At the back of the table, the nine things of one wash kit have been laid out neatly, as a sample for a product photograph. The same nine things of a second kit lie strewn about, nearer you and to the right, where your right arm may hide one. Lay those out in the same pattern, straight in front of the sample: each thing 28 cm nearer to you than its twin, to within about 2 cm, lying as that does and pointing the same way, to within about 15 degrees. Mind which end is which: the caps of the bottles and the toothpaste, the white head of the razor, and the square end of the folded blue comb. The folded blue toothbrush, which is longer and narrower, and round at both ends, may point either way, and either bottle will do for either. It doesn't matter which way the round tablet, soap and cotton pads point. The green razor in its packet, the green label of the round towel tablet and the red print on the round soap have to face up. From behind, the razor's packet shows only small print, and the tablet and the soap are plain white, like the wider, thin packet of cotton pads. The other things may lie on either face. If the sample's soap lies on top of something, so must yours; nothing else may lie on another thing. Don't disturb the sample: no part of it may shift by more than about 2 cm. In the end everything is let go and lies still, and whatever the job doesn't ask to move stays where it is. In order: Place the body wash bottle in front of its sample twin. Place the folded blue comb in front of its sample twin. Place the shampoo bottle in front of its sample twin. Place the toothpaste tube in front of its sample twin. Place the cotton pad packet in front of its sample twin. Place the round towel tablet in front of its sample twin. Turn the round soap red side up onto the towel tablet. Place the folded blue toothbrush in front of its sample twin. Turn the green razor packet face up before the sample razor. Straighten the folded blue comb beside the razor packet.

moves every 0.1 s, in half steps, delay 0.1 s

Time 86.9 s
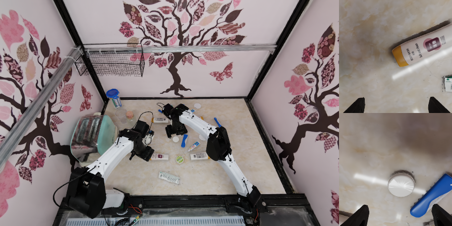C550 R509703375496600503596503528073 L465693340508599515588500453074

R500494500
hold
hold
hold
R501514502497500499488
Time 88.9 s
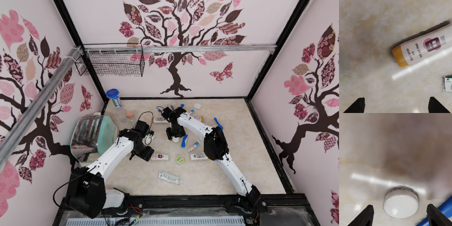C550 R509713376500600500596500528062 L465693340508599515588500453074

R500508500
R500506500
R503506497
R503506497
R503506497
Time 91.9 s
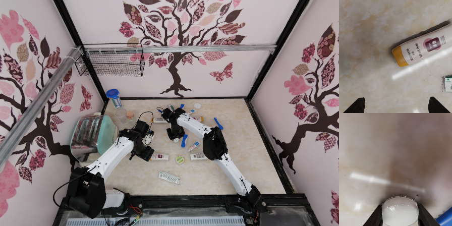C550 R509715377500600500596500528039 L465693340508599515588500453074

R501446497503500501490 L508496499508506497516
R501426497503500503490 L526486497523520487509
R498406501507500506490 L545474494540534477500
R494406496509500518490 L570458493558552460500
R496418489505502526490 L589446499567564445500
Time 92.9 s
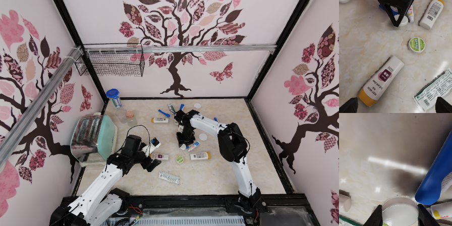C550 R520707359477596482595526515039 L483687336562569537556494417090

R441330439511522652490 L619396486554584397500
R445328437514520653490 L604394483547576402500
R449316438516518654490 L588392478541570408500
R456308450524516645490 L566396476538556424500
R468306448527514642490 L550406473535546438500
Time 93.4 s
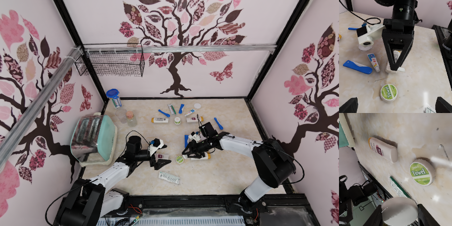C550 R520696340419557488558581490039 L499681337595525518522488403090

R479318450528510622490 L532424471528536455500
R490326450531508606490 L517438470525526469500
R495332453533504590490 L507446474525518480500
R498340460535500577490 L503460480519512487500
R496352467535496562490 L500478483512508493500
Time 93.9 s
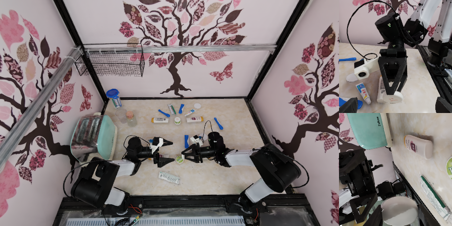C550 R518689337403524499524595482039 L504673335600503506506495400090

R494366479537494548490 L500488487507506495500
R492386490537494536490 L500494487506506498500
R495408491533494526490 L501494491504504499500
R496424489529494521490 L500498494
R496430489528496519490
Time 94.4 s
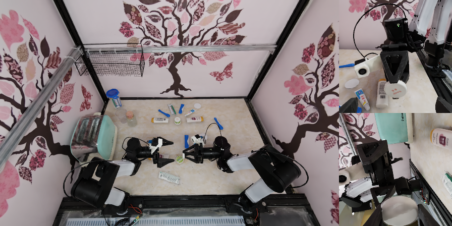C550 R517680335400509500509599486039 L505670334600500503503499400090

R497432491528496517490
R497438491525496516490
R500448494522498513490
R499468498514498510490
R500486500508500504490
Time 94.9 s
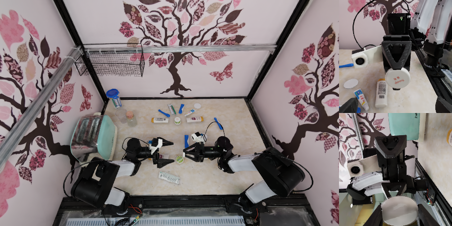C550 R517673333400502498502600496039 L504671333600500503503499400090

R499496503
hold
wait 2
L511502502
L524502502
L539500503
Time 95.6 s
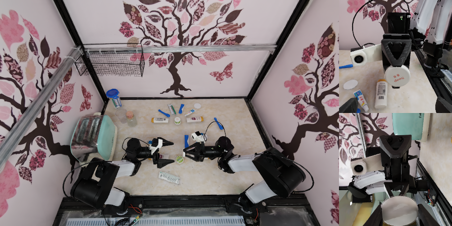C550 R517671333400501498501600499039 L505670333600500501501499400090

L547500511
L549500518500494500500
L547500523500492500500
L541500523500490500500
L534498522502490499500
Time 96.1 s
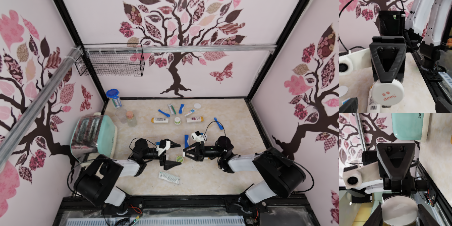C550 R517671333400501498501600499039 L514670330600501498498498400090

L525500523502492499500
L518500521502492499500
L514500520502494499500
L509496518504494499500
L506496517
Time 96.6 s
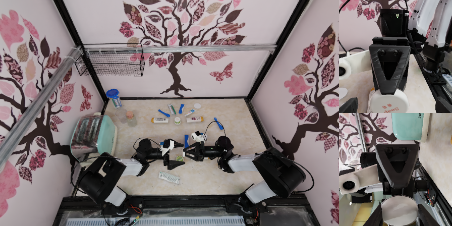C550 R517671333400501498501600499039 L517671331600501500500498400090

L506496515
L506496515
L505496513
L503496508
L501496502
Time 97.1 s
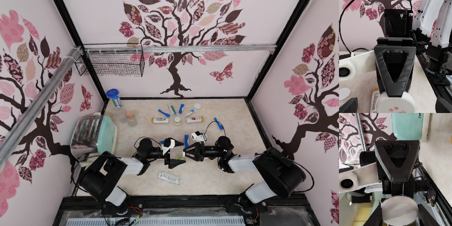C550 R517671333400501498501600499039 L518671333600501502502498400090

hold
hold
hold
L500500500500500500460
L500500500500500500460
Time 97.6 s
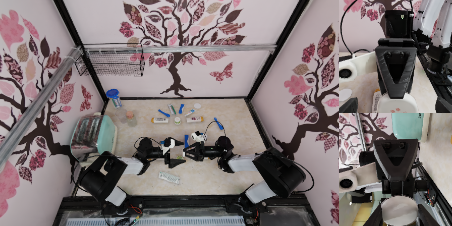C550 R517671333400501498501600499039 L518670333600501503503499400080

L500500500500500500460
L500500500500500500473
L500500500500500500483
L500500500500500500485
L500500500500500500485
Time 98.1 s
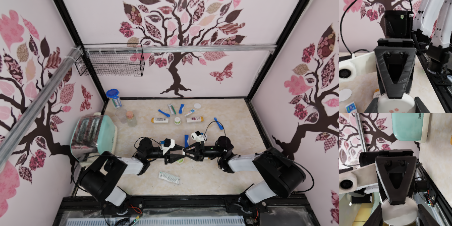C550 R517671334400501499501600499039 L518670333600500503503499400040

L500500500500500500485
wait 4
R500500500500500500538
R500500500500500500538
R500500500500500500525
hold
hold
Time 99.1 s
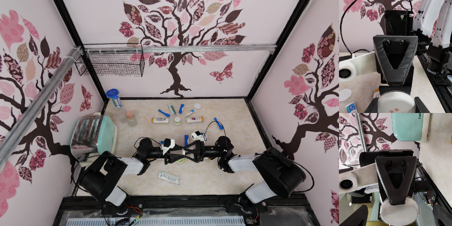C550 R517671334400501499501600499076 L518670333600500503503499400040

hold
R517500500 L491500499
R534500500 L483500500
R556502496 L478500498
R574510494 L473500497
R564518487494496496500 L480508492499500509490
R543520484492492496500 L486514492499498520490
R533528496493492488475 L492536501495488549490
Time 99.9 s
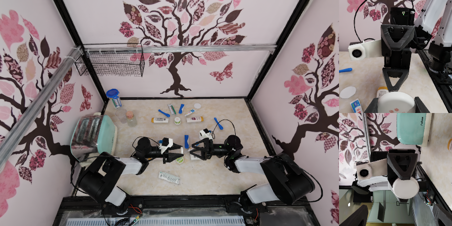C550 R527668336400499502499600503076 L516670334600502505505500400040

R534538511494492479475 L496558512489476574490
R556548548499496458487 L495586521478466602490
R570558574504494441500 L488626519467458623490
R593584589501494423500 L473652520454452641490
R618606601500492406500 L460658519448448649490
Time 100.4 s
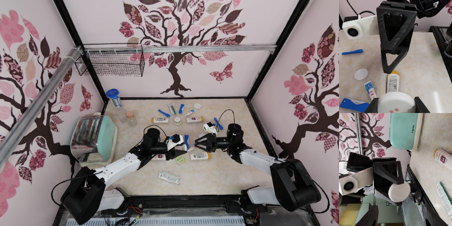C550 R533668345401511503512599511051 L520671339591537517517504402040

R641620616500492391500 L444658516443448651490
R662624626504490377500 L428652507441448647490
R679626626505486368500 L416634497441450630490
R686628617503482363500 L415614489444454614490
R685630596497480365500 L418592479456464584490
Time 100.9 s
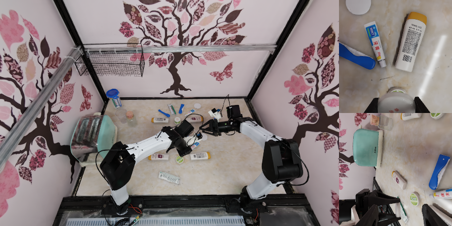C550 R548677374415551515553583518051 L523693346532594514540500408040

R665628567491482378500 L428574473466474559490
R642618544487486394500 L437560468478484538490
R630604557492492403500 L457548475485490523490
R616588561496496414500 L472544481490492514490
R604578556496498425500 L474548482492494512490
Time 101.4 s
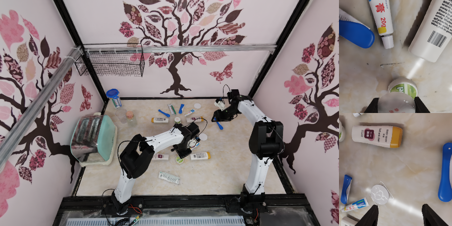C550 R575692398466592521592528527051 L517705346505600503549500413040

R575562530493498445500 L475544484492494512490
R554550512491498463500 L477536485491496510490
R531542493487500477500 L480524486493496509490
R517536487487500488500 L479520484493496509490
R510536486486500492500 L477518483491496510490
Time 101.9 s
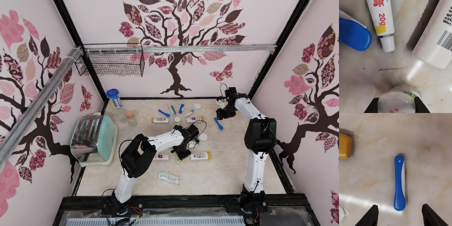C550 R586697406492597525596500528051 L517709346504600504550501413040

R506536483486500497500 L476520481491496510490
R505536483486500497500 L475518479490496512490
R502536482484500497500 L475518479490496512490
R503534484487500499500 L476516481491496510490
R501522485489500500500 L482510485492496507490
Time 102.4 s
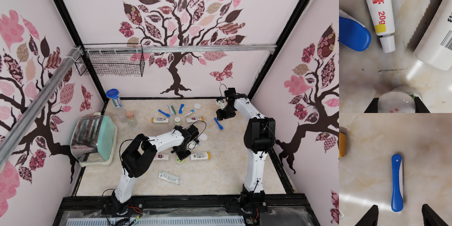C550 R587700406494597522596499528051 L516711345503600503551501414040

R500508489 L488504490496498506490
R500500494 L496500495
R500500496
hold
hold
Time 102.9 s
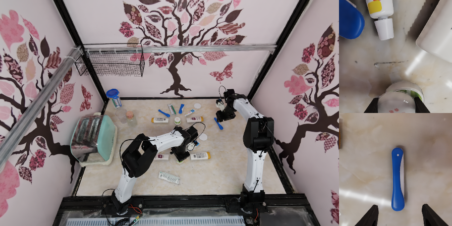C550 R587702404495598518596500528051 L514712344500600500552500414040

hold
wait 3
L503498501499500498514
L501498502499500498511
L503498501499500498509
hold
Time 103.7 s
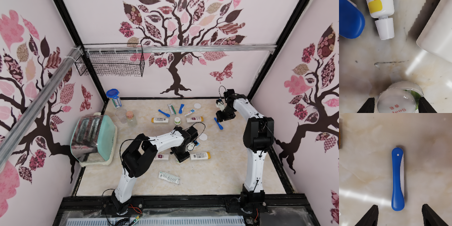C550 R587702404495598518596500528051 L514712344499600500552500414051

hold
hold
R497512503 L501480502
R496526506 L501460502
R496548512 L500436500
R493570515 L499420496
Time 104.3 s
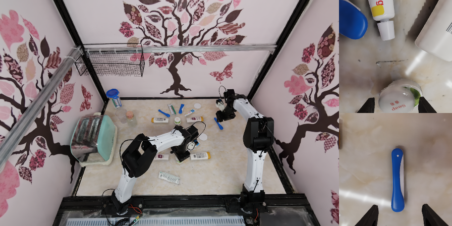C550 R587702405495598519596500528051 L514709344500600500552500414051

R491576516 L493430494
R490572514 L486444492502498499500
R490548514 L455456489501490497521
R492532514 L430462490504480494521
R493520511 L381462489506464493511
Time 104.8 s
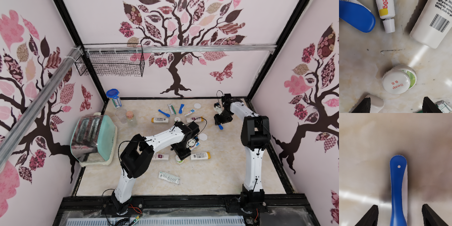C550 R586713406495598518596500528051 L512702343499600499553500415066

R496518506 L355462494509450490500
R496518501 L339464497512442487500
R496520500 L340466499516440486500
R496518500 L340470499517442487500
R495516498 L343472496517444489500
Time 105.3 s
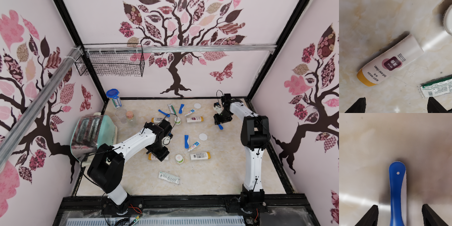C550 R586713408495598520596499528051 L480697341501600502578500438071

R497510497 L340476495516444490500
R499504498 L339478491514446493500
R499504498 L355482489512454493500
R499504498 L374486487511464496500
R499504498 L420492487507480495500
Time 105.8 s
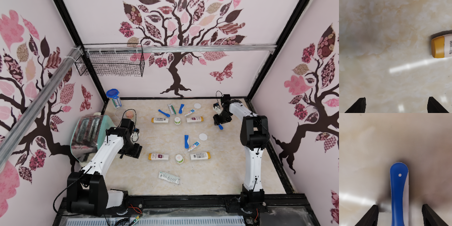C550 R586715407495598519596500528051 L446692340502599512597501478071

R499504498 L455496489505492496500
R499504498 L488498490
R499504498 L501498491503504497500
R499504498 L504498492
R499504498 L504498492
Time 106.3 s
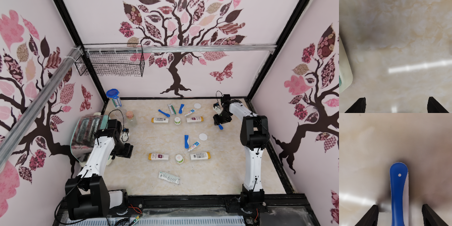C550 R586715407495598519596500528051 L437691340501599513599501485071

R499504498 L504498492
R499504498 L504498492
R499504498 L502498495
R499504498
R499504498
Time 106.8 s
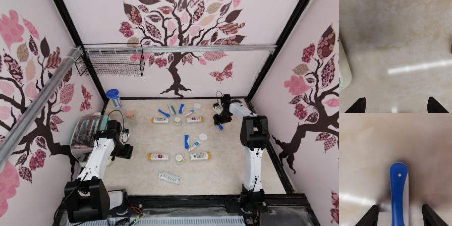C550 R586715407495598519596500528051 L437691339502599514599500484071

R499504498
R499504498
R499504498
R499504498
R499504498500498500460
R499504498500498500460
R501504497497498499475
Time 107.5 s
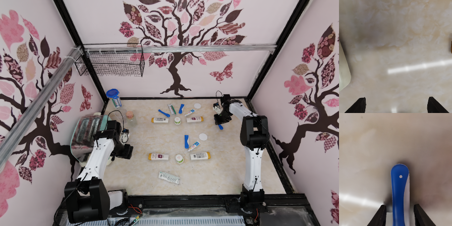C550 R585715408494598520596500528026 L437691338503599514599499484071

R502504495497500499489
R502504495497500499489
R502504495497500499489
R502492495
R502478495
R502456495
R502432495
R502420499
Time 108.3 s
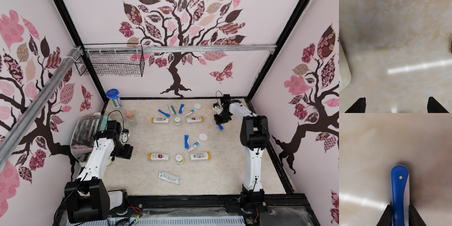C550 R585714407494598518596500528019 L437691339503599514599500484071

R501414504
R503432501
R504446499
R504454500
R503454503
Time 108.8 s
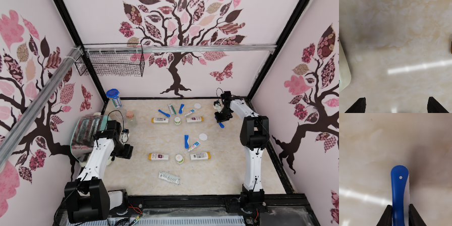C550 R585709407494599516596501528019 L437691339503599515599500484071

R503454508506500500490
R503454509508500499490
R503456509508500499490
R502466506506500500490
R503472503
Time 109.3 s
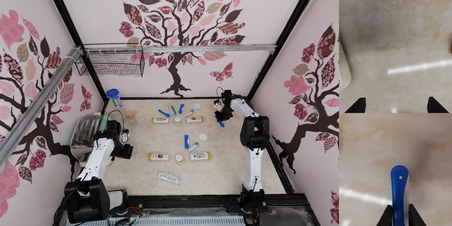C550 R585706407494599516596501528019 L437691339503599515599500484071

R503480503
R503490503
hold
R501504502
R500506500
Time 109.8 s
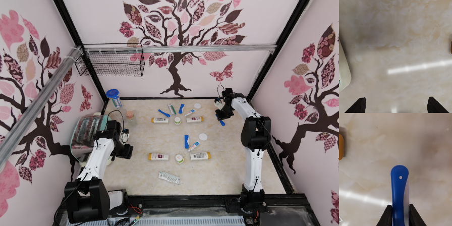C550 R585702407494598519596500528019 L437691339503599515599500484071

R500506500
R500506500
R500506500
R500504500
R500506500
R500504500
R500504500
R492504496500498500490
R485504493
R450504474500490500490
R416502456500484500490
R376492441502476499490
R354484439504474500490
R351484438505474502490
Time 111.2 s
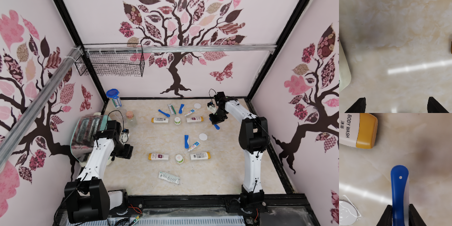C550 R571704400493599516592500539019 L437691339503599515599500484071

R354490434503476503490
R360496432503478501490
R361498430503478501490
R361496430503478501490
R361494430501478502490
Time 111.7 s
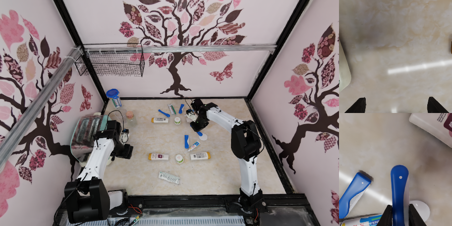C550 R539703385489598515581500558019 L437691339503599515599500484071

R362494432500478500490
R359494435500478500490
R359504435499478498490
R364526426493480494490
R388542433490482491490
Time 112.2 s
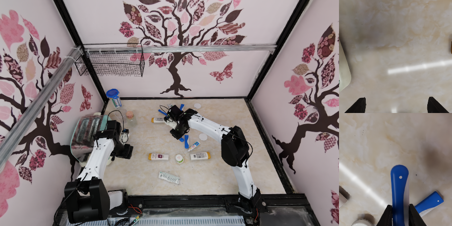C550 R507698371482597517567500574019 L437691339503599515599500484071

R408548440490486491490
R449558461492492490490
R479566478492498490490
R500570494495502491490
R504574499495504493490
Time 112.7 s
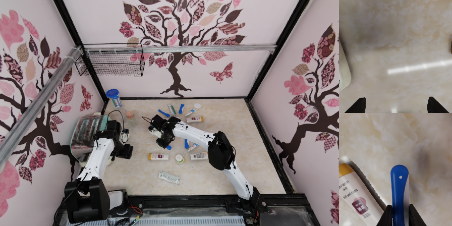C550 R490703361482597513559500581019 L437691339503599515599500484071

R504576499496504495490
R504574499496504495490
R503564501496504495490
R503554501498502494490
R502546499498502494490
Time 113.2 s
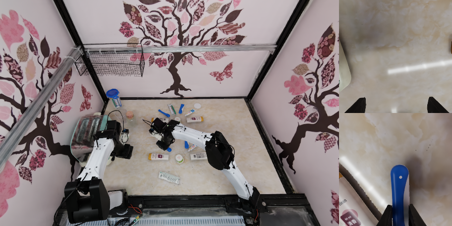C550 R490709361482597513559500581019 L437691339503599515599500484071

R506542498495502493490
R508540497495502493490
R509540497495502493490
R507540495495502493490
R509536495495502493490
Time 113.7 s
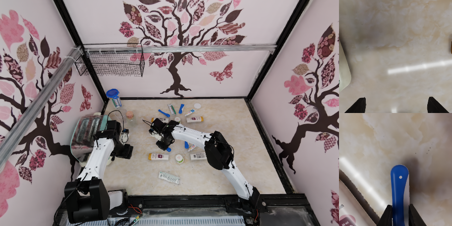C550 R490711362482597513559500580019 L437691339503599515599500484071

R508526497496502495490
R504510499
hold
hold
R502502499500500500514
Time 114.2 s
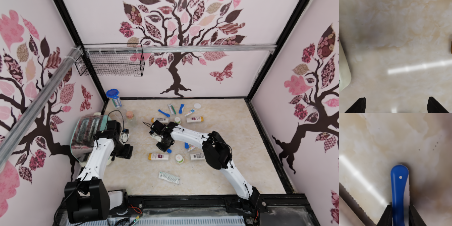C550 R490714361484598512560500580019 L437691339503599515599500484071

R502502499500500500511
R502502499500500500508
hold
R500502496
R500502496
R501484497
R501466497
R501440497
R501414497
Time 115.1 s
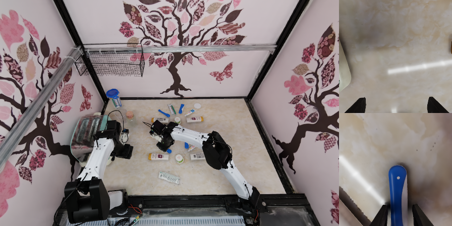C550 R491714361485598512560499580030 L437691339503599515599500484071

R494412502
R496424500
R503448473497494499540
R504458452497490497540
R502458408495480493524
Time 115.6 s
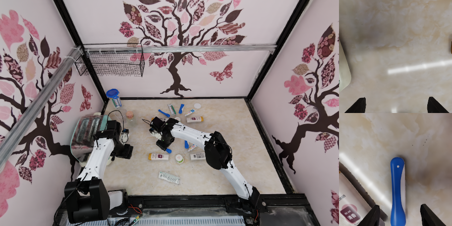C550 R492708361487599510560499580058 L437691339503599515599500484071

R502454367492470490500
R501444342494464489500
R500440338494462489500
R507444357495466491500
R509452375495470491500
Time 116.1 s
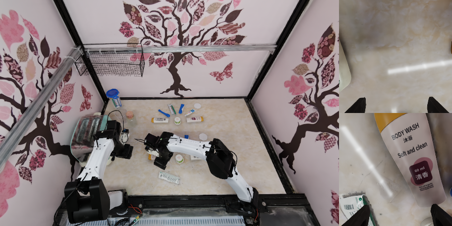C550 R492708333497600502543499590071 L437691339503599515599500484071

R512458417498480494500
R509458450499488498500
R506456481
R505456496
R504454499
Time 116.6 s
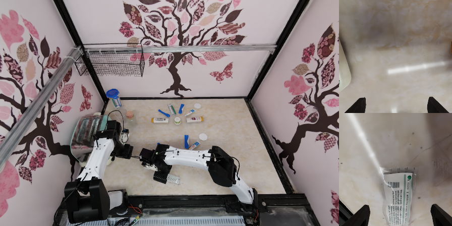C550 R493708318503600499532499595071 L437691339503599515599500484071

R502454499
R502454499
R503454501
R501460502
R498472501
R496488501
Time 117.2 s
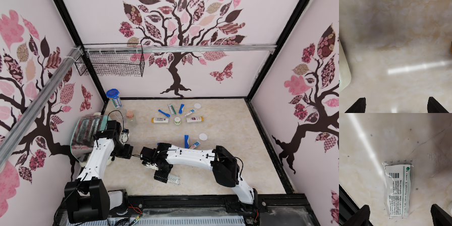C550 R494703318501600500532499595071 L437691339503599515599500484071

R496498501
R496502501
R496504501
R496504501
R496504501
R496504501
